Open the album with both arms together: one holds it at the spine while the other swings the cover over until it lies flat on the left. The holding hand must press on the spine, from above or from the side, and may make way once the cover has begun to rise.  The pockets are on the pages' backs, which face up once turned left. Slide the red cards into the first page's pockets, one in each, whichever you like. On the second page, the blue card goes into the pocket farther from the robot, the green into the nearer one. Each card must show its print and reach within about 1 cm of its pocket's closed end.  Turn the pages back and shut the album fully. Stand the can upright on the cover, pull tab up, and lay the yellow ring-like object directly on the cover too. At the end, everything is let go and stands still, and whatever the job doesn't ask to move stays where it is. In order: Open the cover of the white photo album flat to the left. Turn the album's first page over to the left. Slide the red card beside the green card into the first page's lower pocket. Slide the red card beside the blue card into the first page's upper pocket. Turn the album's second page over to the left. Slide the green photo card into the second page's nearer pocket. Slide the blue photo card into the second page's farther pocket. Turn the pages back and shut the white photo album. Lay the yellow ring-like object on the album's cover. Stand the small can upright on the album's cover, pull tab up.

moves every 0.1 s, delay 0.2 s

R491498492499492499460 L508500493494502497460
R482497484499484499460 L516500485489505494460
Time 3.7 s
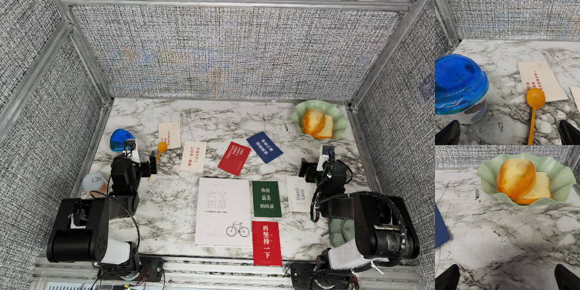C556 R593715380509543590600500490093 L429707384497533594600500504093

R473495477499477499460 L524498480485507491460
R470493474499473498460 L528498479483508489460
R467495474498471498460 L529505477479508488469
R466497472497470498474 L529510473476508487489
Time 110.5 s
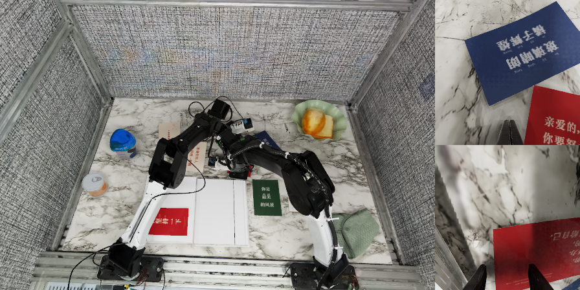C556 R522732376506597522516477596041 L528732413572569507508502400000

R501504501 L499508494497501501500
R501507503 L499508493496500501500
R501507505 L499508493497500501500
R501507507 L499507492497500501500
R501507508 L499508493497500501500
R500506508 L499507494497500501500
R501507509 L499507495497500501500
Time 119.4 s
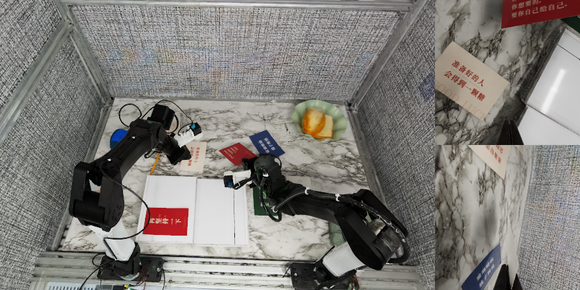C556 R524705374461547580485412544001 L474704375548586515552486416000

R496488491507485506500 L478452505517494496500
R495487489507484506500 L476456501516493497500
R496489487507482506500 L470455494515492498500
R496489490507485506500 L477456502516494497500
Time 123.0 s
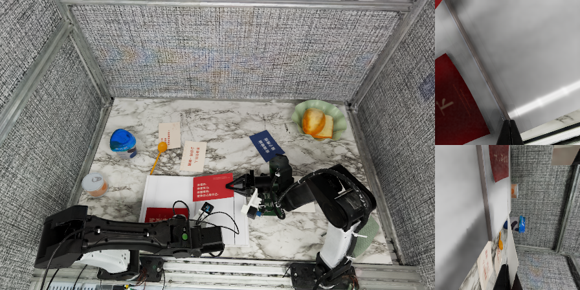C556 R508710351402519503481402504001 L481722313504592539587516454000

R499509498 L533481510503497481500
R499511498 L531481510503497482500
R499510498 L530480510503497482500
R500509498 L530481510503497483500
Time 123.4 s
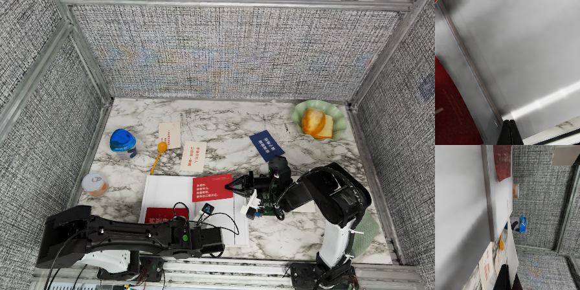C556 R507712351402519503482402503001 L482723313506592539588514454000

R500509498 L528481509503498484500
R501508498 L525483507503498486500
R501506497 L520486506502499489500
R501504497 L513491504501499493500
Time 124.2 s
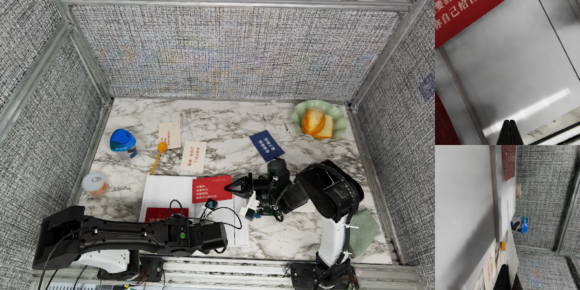C556 R507715351402518503482402501001 L490719315519589541590501456000

R501504497
R501503497
R501502497
R501501498
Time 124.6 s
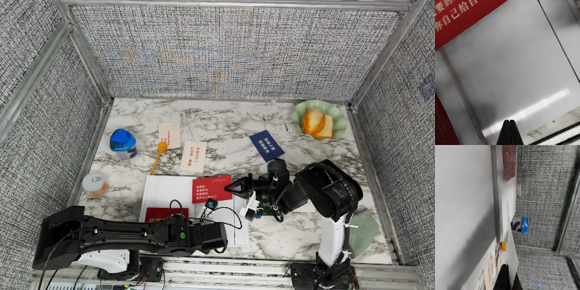C556 R507716351402518503482402502001 L490719315519589541590501456000

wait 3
R500503500 L499507500
R501507501 L500514500
R501511501 L499519500
R501512501 L497524499
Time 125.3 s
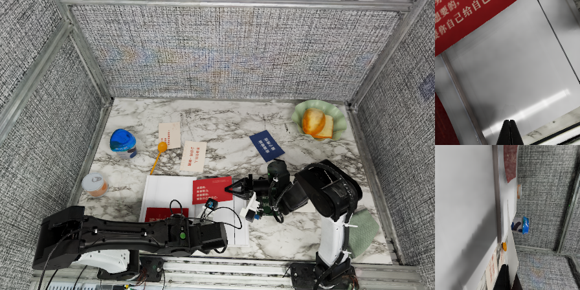C556 R507716351402518503482402502001 L491718315520589542590501456000

R501508502 L497526499
R501507501 L498525499
R501506501 L498519500
R501505501 L498513500
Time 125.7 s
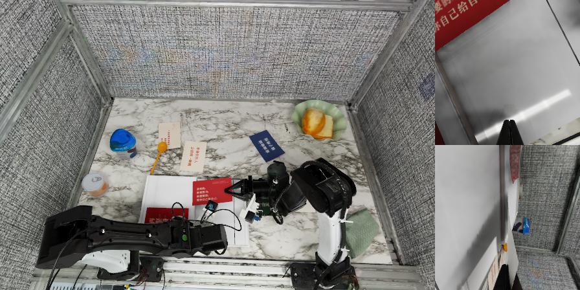C556 R507719351401517503483401500001 L491723315519589542590501456000

R501505501 L498509499
R501505501 L496509498
R497505501 L495510498499501503500
R493504501 L494510498499501503500
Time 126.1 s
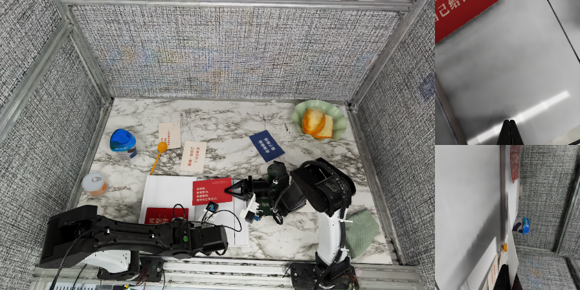C556 R507719351401517503483401500001 L492725315521588542590500456000

R490504501 L494509498499501503500
R488503500 L493509497498501503500
R491503500497501499500 L492509496498501504500
R492503501497501499500 L492509495497501504500
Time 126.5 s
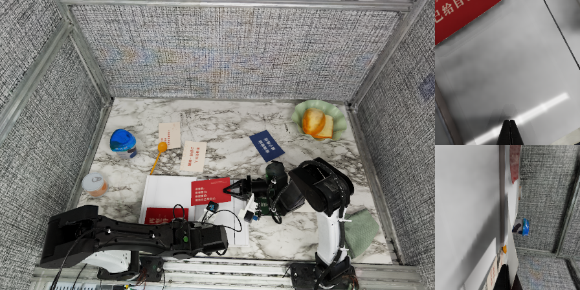C556 R505719351401516502484401500001 L492725316522587544590499456000

R492503502497501499500 L492509495497501504500
R491502501498501499500 L491509495497501505500
R490502501498502498500 L492509495497501505500
R490502501498502498500 L492509495497501505500
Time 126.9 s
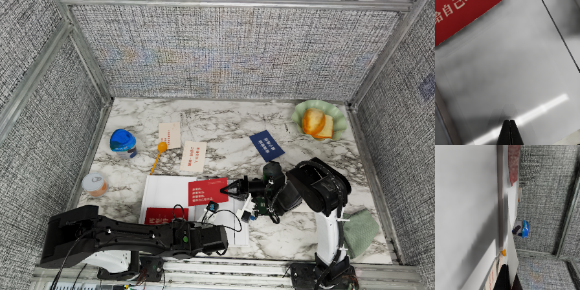C556 R503719351401516501484401500001 L492725316523587544590498457000

R492502502497502498500 L491509495497501505500
R495502502497502499500 L491509495496501505500
R498503502497502499500 L491509494496501505500
R498503502 L491509494496501505500
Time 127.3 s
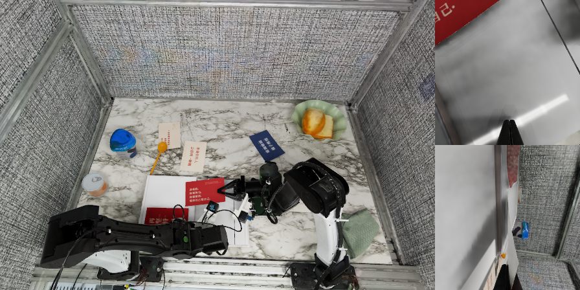C556 R501718350401516501484401500001 L493725316523587544590499457000

R498503502 L492508494496502505500
R498503502 L492508494496501504500
R499503502 L492508494497502504500
R500503502 L492508494497502504500
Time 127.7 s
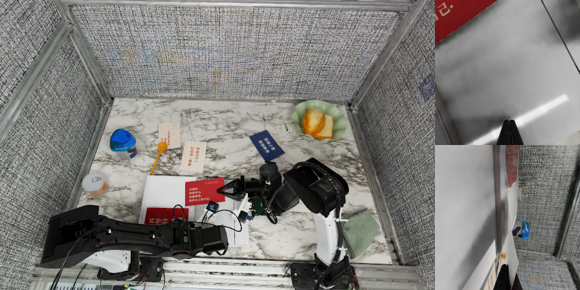C556 R500718350401516501484401501001 L493725316523587544590499457000

R500503502 L492508494497502504500
R500503502 L491509494496501505500
R500503501 L491508494496501505500
R500502501 L491509494496501505500
R500502501 L492508494496502504500
R500502501 L493508494496502504500
L492508494497502504500
L492508494497502505500
L491508494497502505500
L491509494496501505500
L491508494496501505500
L492508494496501504500
R501509500500502492514 L492508494496502504500
R502516500500504485513 L492508494497502504500
R503516499501505479510 L492508494497502504500
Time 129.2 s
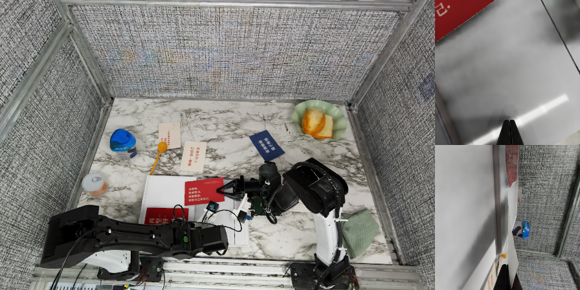C556 R500719351402517502483401502002 L493725316523587544590499457000

R505518495501505476500 L492508494497502505500
R503513493501501482500 L491509494496501505500
R500508492501498490500 L491509494496501505500
R494502492502496496500 L492508494496501504500
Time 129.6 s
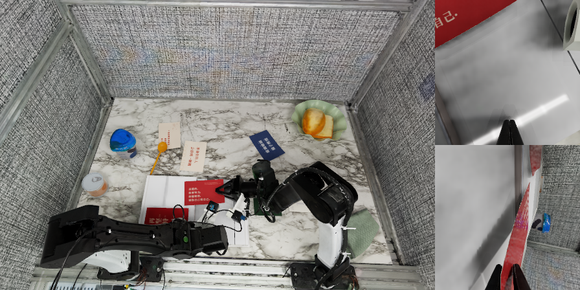C556 R500724352409539512462408508013 L493725316523587544590499457000

R489498490502495498500 L492508494496502504500
R484498489502495499500 L492508494496502504500
R483498489501495500500 L492508494497502505500
R485498490500495500500 L491508494497502505500
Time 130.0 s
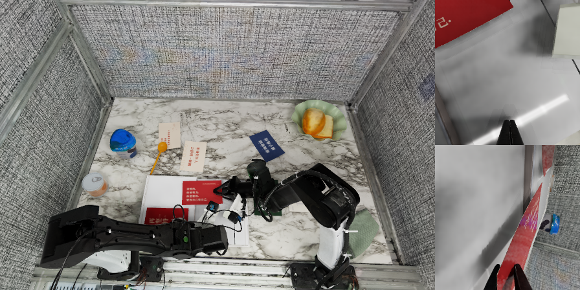C556 R497725352410542513459409507013 L493725316523587544590499457000

R488498491499495501500 L491508494497502505500
R490498491499495501500 L492508494496501504500
R490498491500495501500 L492508494496501504500
R490499491500495501500 L492508494496501504500
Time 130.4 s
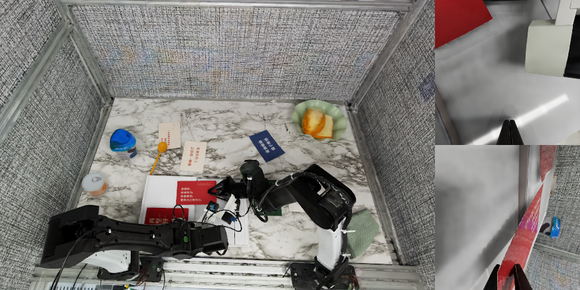C556 R493724352411543513458410506013 L493725316523587544590499457000

R489499491500495501500 L492508494496502505500
R490499491500494501500 L492508494496502504500
R494499491500494501500 L492508494497502504500
R497499491500494501500 L492508494497502504500
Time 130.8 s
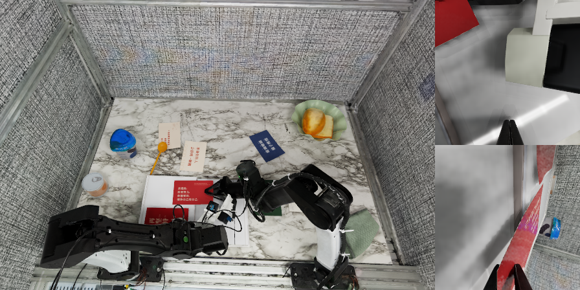C556 R490724352411543513458410507013 L493725316523587544590499457000

R499499491500494501500 L491508494497502505500
R499499491500494501500 L491508494496501505500
R499499491500494501500 L491508494496501505500
R499499491500494501500 L492508494496501504500
R499499491500495501500 L493508494496502504500
R499500492500495501500 L492508494496502504500
R499500492500495501500 L492508494497502504500
R499500493500496501500 L492508494497502505500
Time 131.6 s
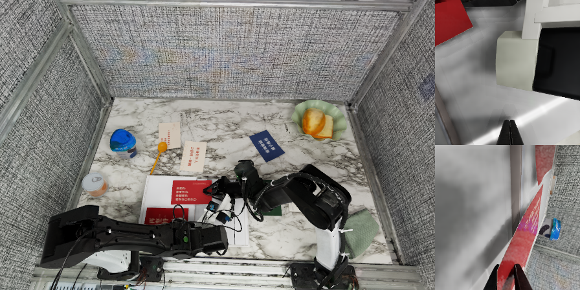C556 R489724352411543513457410506013 L493725316523587544590499457000

R500500495500497501500 L491508494497502505500
R500500497 L491508494496501505500
L491508494496501505500
L492508494496501504500
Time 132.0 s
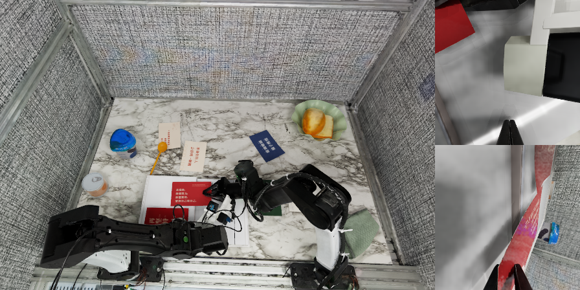C556 R489724351410543510458410505013 L493725316523587544590499457000

L492508494496502504500
L492508494496502504500
L492508494497502504500
R504498500500500499507 L492508494497502505540
R507495500500501499507 L491508494497502505540
R513492500500501499505 L490509494497501505540
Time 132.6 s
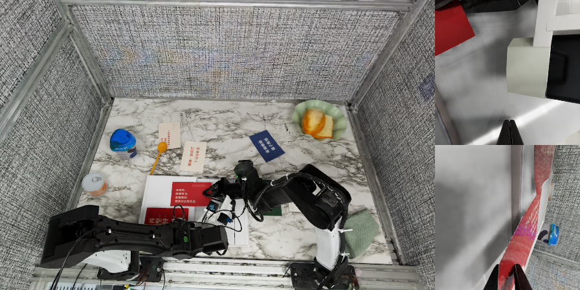C556 R489724350410542509458409505014 L493725316523587544590498457007

R519490501 L486509494497501507523
R526485503 L489502497496500507516
R530480506 L492494500497500508505
R538479510502507500500 L490485500496506508500
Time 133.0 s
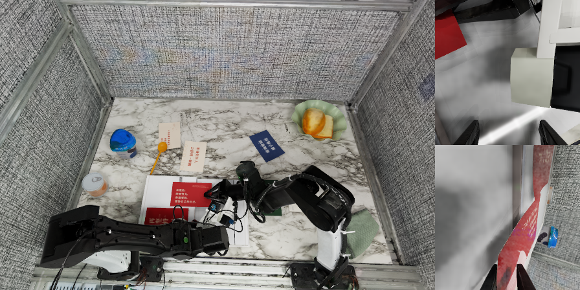C556 R491724348410543507457410505018 L495725316526586544589496455058

R542479512503512500500 L492475500497513505500
R535477513505512501500 L497471500498515501500
R534476516507514501500 L506465505500519497500
R535474521509516500500 L512464509501521496500
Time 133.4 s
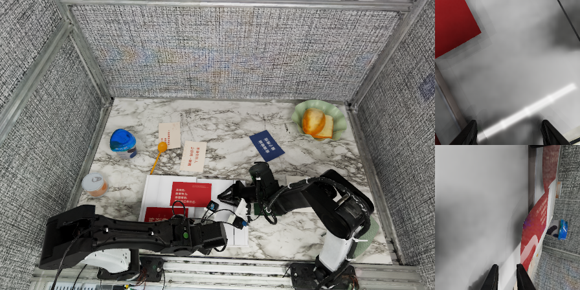C556 R504725345413549509453413514018 L488724315517591538587504450061

R533474522509516501500 L518464512502520494500
R523478522509512502500 L527464519502523492500
R514484520509508503500 L531466526502526491500
R507489519509505503500 L534469535503529491500
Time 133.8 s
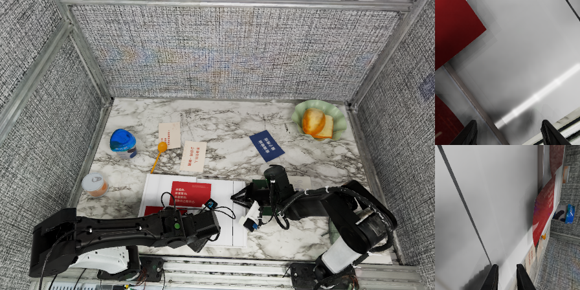C556 R516723345417552519451415521018 L484720316516594529576507435061

R503491518510504503500 L537472538503532491500
R499492519511503504500 L540474540504534491500
R499493519511503504500 L542473543505535489500
R500497517509504503500 L542472545506535489500
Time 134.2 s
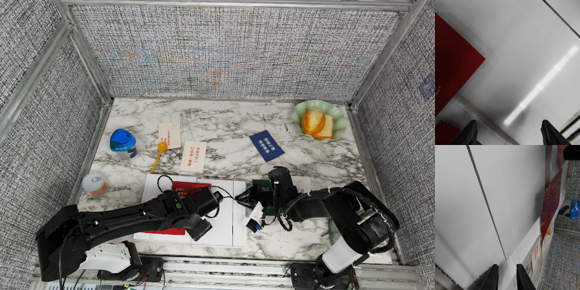C556 R518725345417553520451416522018 L486719323518597518562503421061

R502502516507504502500 L541472546507535489500
R504506514506505501500 L539472546507535490500
R505509513504505500500 L536474545506534490500
R507509511503506499500 L533476544506534491500
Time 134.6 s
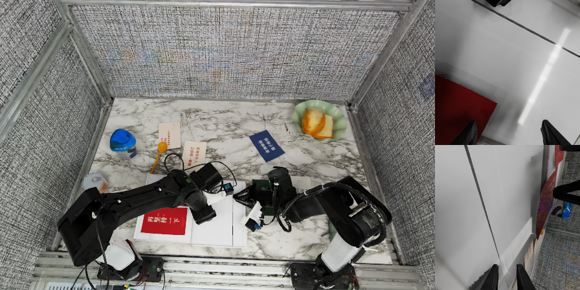C556 R516725347414547521455412514018 L493719335523597505533497406061

R508509510501506497500 L530479542506534492500
R510509509500507496500 L525487532507525492500
R510509509499507496500 L521494523508517492500
R510509509499507495500 L516500516508510492500
